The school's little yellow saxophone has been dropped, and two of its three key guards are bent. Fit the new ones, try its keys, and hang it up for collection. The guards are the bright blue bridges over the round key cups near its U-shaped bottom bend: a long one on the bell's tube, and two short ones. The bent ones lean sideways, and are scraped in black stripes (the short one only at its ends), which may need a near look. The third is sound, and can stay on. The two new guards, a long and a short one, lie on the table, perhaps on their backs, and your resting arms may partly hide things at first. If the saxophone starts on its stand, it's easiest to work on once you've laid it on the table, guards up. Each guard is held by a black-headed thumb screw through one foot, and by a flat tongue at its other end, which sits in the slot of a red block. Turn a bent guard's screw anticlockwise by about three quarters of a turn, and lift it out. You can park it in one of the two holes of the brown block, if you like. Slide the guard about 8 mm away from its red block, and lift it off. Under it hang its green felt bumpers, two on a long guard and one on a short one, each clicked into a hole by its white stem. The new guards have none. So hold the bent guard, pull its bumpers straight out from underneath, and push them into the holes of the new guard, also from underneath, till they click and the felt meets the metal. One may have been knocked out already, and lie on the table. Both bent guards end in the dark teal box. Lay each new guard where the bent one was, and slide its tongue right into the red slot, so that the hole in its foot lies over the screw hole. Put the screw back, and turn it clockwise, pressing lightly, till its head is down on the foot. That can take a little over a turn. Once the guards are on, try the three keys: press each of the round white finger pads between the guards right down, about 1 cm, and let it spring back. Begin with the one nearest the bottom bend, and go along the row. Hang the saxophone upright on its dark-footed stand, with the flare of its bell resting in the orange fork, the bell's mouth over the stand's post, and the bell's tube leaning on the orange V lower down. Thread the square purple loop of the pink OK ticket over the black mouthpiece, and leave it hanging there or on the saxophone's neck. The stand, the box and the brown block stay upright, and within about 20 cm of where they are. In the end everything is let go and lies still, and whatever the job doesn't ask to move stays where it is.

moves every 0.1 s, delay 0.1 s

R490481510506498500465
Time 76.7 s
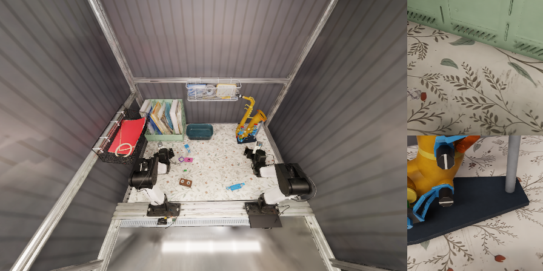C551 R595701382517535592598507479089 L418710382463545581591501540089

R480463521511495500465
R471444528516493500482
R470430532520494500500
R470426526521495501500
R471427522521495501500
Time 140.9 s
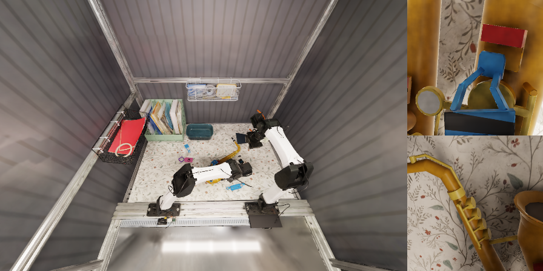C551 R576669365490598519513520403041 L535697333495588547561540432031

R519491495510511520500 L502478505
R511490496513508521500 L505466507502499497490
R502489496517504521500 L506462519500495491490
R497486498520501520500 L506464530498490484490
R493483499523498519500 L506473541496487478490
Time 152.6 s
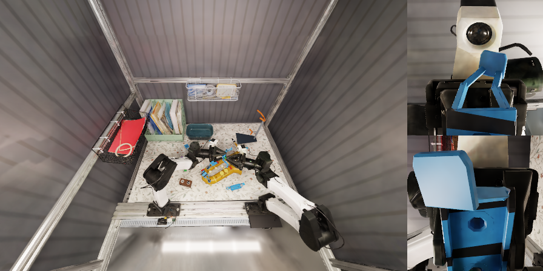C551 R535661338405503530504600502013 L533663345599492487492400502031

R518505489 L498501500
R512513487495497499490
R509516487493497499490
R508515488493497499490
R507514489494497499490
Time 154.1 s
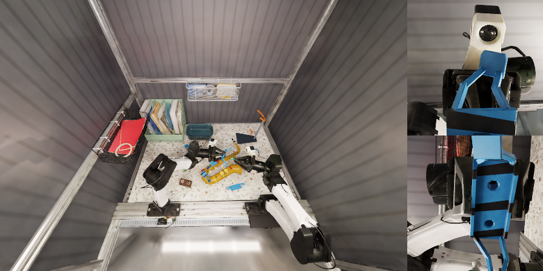C551 R545660334405503532504600504013 L532664345599492487493400503031

R500503498
hold
hold
hold
hold
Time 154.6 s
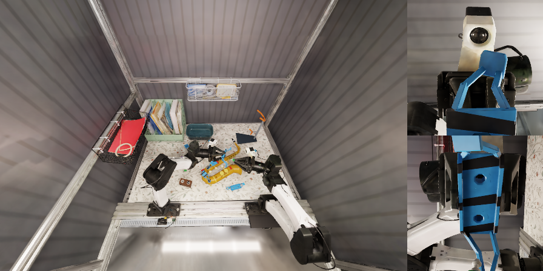C551 R545661333405504531504600501013 L532664345599492487493400503031

hold
L500500516506494501490
L499500531511488502490
L499499530510488502490
L499498538513486502490
L500500541514484504490
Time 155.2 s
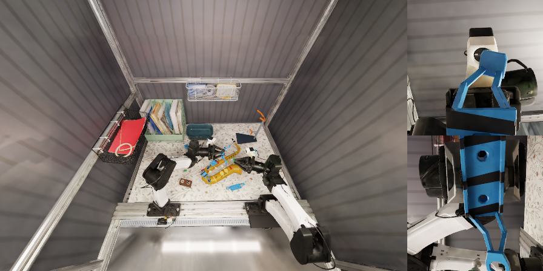C551 R545661333405504531504600501013 L532665351600495494494400495031

R497501507494503498490 L498502547517482506490
R493502513486505497490 L497505551518481508490
R492504518481507494490 L494510551518481511490
R492507519478509492490 L493514550517481513490
R494515517476510489490 L491517548517482515490
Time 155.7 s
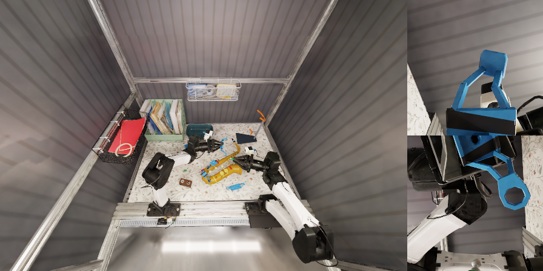C551 R543660336406510533506599489013 L530664366599500514504404474031

R495520513476510487490 L490517547516483516490
R497523508477509485490 L487518546516484517490
R498524505478509484490 L485517544516485518490
R501525500478508482490 L483518542516486520490
R502525496479507480490 L483518540515487521490
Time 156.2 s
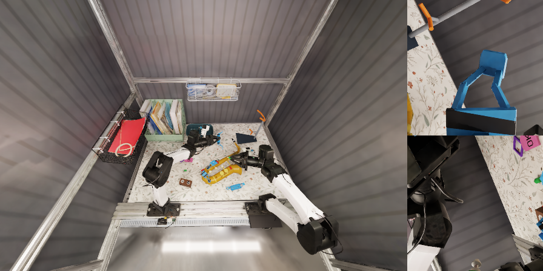C551 R540665340413533535517590459013 L525667381593512535527413458031

R505524492480506479490 L481518538515488522490
R507524488480505478490 L479519537514489523490
R510525485481505476490 L477520535513490524490
R513524482481504475490 L476519533513491524490
R516523478483502474490 L475519530512492525490
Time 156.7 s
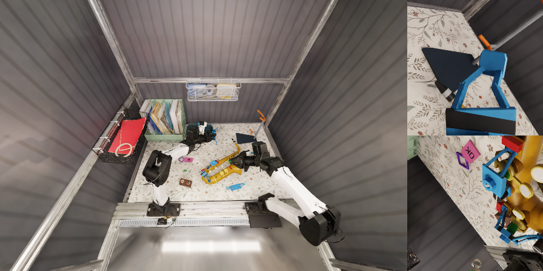C551 R541671338425560529533571438013 L518672393582527551553432449031

R519522476483502474490 L474519529511493526490
R522522474484500473490 L474518530509494527490
R524523472484499472490 L473518531508494527490
R527525471485498472490 L473519534506494528490
R529528470486497471490 L474521536503494528490
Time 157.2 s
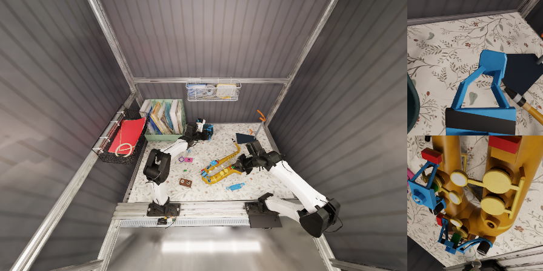C551 R545677330446582516549547426013 L509675403567541561574459447031

R531534472488496472490 L477523541500493527490
R531538474490495473490 L479525544497492526490
R527534480492495478490 L482524535496493521490
R526539480491495478490 L484525535494493519490
R525542481492495478490 L485525536493492517490
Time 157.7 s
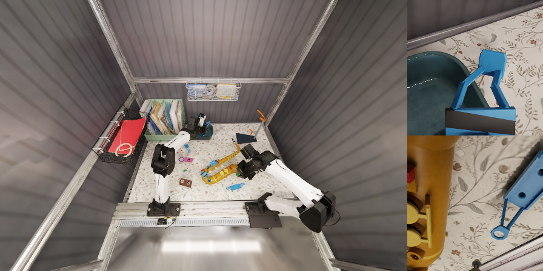C551 R553688322469595503561522424013 L503679418548556567586483452031

R524544481492495479490 L487522541493491517490
R521544484494495482490 L487531537493491515490
R517543490496497486490 L486540532492491515490
R513534494498497490490 L487540521492493512490
R509521496499498493490 L489544513493495509490
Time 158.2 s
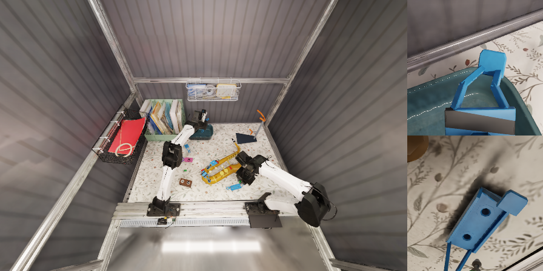C551 R559704316486599494567504426013 L501685433533565569592496460031

R506510499500498495490 L491541506494496506490
R506506498500498495490 L494535506497497503490
R507506495498498495490 L495529506498498502490
R508506494498498494490 L496529507
R508506493497498494490 L497528507
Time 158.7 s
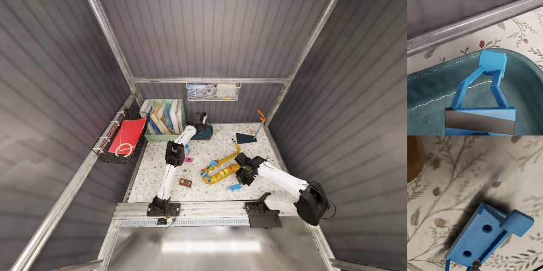C551 R559706317487599495567505426013 L500695435527570566593500462031

R508505493497498495490 L497528507
R507503494497499496490 L497528507
R505501495498499498490 L497526507
R503501497 L497525507
R501500498 L497525506
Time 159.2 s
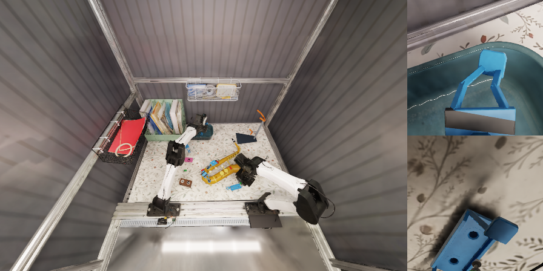C551 R561707316492599493569501427013 L500699436527570566593500462031

L497525506
L497522505
L497520505
L497517504
L497516504
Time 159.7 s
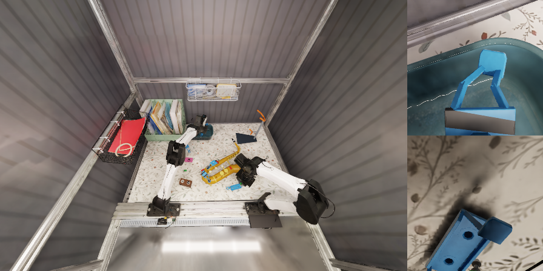C551 R561708315492599492569500428013 L500702436527570567593500462031

L496516504
L496516504
L496515503
L497509502
L499502501
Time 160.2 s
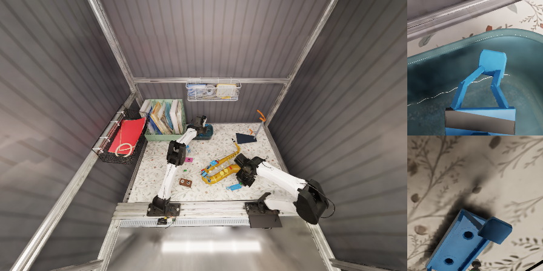C551 R561708315492599492569500428013 L499706437526571566593500463031

L501496501
L501496501
L501497500
L501497500
L501497500
L501497500
L501497500
L501497500
L501497500
L501497500
L501497500
L501498500
L501498500
L500497500
L500498500
L500498500
R497504500 L501498500
R495507500 L500498500
R493510500501501500490 L500498500
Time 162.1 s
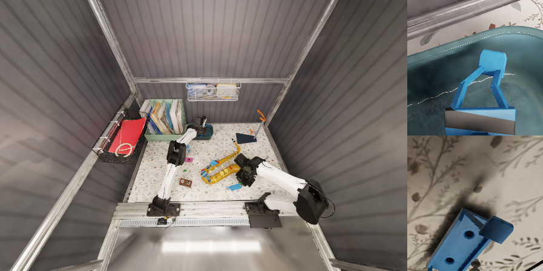C551 R560708316492599493569501428012 L499707437525571566593500464031

R494512498 L500498500
R497513497
R500515496
R501515497
R502514497
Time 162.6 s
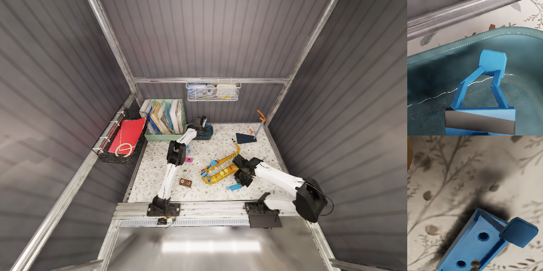C551 R558710316490599494569502428012 L499707437525571566593500464031

R502511497
R502508496
R503507496
R503507495
R504507495
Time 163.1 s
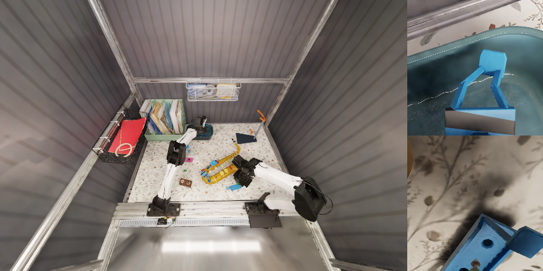C551 R558711317490599495569503427012 L499707437525571566593500464031

R503506495
R502503498
hold
hold
hold
